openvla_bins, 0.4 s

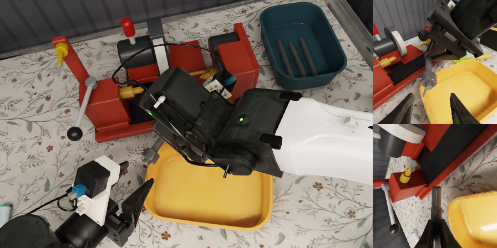R -26 5 531, -36 -7 93, 71 62 32, 12. L -85 87 480, 56 -59 58, 82 48 -30, 51. Camera 625, -8 -47 -88

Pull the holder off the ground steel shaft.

128 129 129 128 128 126 0 129 128 127 129 129 130 137
